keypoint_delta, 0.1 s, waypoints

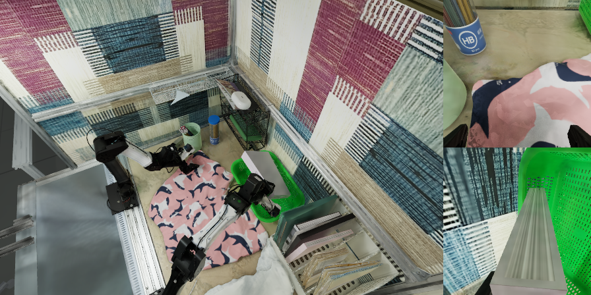R 212 936 478, 70 53 49, -49 85 -21, 39. L -158 1088 734, 76 49 42, 48 1 -88, 94. Camera 1152, 0 80 60, 100 0 0

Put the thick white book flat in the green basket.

R514558503489525494495503494 L500500500
